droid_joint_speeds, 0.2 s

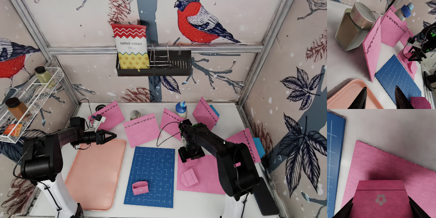R joints 24 108 77 -59 1 4, 312 -170 52, -2 -1 -100, 33 -94 0, 70. L joints 14 113 67 -26 72 26, 404 239 112, 32 -89 -31, -60 -45 67, 43. Camera -86 -64 875, 67 4 -74, 4 -100 -2

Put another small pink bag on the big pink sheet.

[-0.01, 0.04, -0.08, 0.13, -0.02, 0.00, 0.27, 0.00, 0.00, 0.00, 0.00, 0.00, 0.00, 0.56]
